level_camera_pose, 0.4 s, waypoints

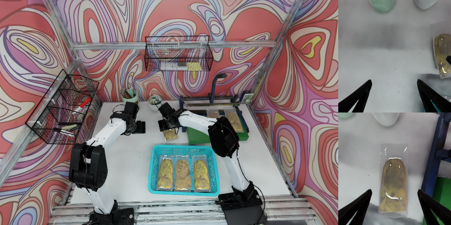R -9 802 594, -15 87 47, 96 0 30, 92. L -206 753 525, -3 91 42, 100 0 7, 92. Camera 880, -1 75 66, 100 1 0
R498701399485587547596500530092 L449688381497591542600500507092

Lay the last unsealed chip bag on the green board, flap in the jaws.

R497716400486587548596500528092 L448688381497591542600500508092
